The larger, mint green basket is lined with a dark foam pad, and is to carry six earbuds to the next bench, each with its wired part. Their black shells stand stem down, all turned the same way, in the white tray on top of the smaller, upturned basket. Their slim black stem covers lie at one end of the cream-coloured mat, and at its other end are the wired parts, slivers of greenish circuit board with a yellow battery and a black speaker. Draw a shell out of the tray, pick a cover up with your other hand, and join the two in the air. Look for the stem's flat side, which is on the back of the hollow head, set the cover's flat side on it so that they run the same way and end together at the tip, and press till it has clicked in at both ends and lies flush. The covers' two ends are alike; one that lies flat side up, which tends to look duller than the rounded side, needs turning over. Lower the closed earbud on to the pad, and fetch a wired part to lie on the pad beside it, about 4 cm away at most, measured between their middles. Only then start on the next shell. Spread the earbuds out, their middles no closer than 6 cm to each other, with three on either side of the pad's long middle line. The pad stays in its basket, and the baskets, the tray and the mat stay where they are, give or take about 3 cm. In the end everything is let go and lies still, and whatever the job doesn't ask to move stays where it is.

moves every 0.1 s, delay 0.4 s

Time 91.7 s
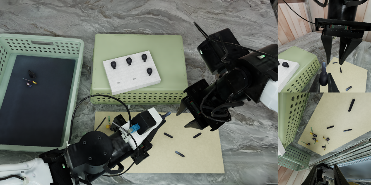C564 R532643301462592493559518421030 L517632300578516561560508421013

R520500500510477494500 L439548511481482518490
R521500500510477494500 L438551510481482518490
R522502498509477493500 L438552509481482518490
R523502497509477493500 L438552508480482517490
R523504496508477493500 L438552507480482517490
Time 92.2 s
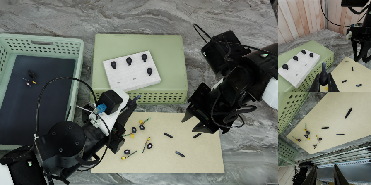C564 R536644299466593489578522441030 L500626307565521573575500434013

R524504496508477492500 L439551506480482516490
R523505495508477492500 L440548504480484515490
R523504495508477492500 L441545504481485514490
R523504495507477493500 L443543503481486513490
R523504496507477493500 L448541501481488511490
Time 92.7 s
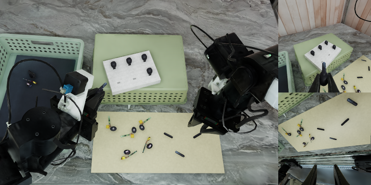C564 R540645297472595488592522467030 L482628314547532582587495451013

R523505496507477492500 L451542500481489510490
R524505496507477492500 L452541500481489508490
R523504496508477492500 L454543500482489508490
R523504496507477492500 L456544499482490507490
R523504496507477492500 L459548498482491507490
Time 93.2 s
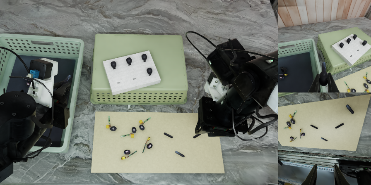C564 R545647294480597488598520494030 L461633321528542586596495472013

R523504496507477492500 L460552497481491506490
R523504495507477492500 L462556495481491506490
R522503496507477492500 L463557494482491505490
R522503497507477492500 L464558494483490505490
R522504497507477492500 L463559493483490504490
